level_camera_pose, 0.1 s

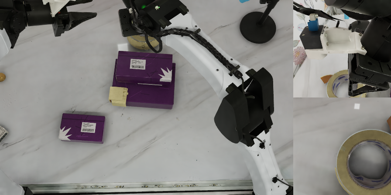R -29 711 488, -21 83 52, 96 9 25, 53. L -133 600 451, 89 31 33, 25 26 -93, 35. Camera 851, 0 94 35, 100 0 0
R493678372479583552596509525053 L467650363589531533525526407035

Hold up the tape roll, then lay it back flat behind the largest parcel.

R490679374481581556596503528054 L467650363589531533526526407034
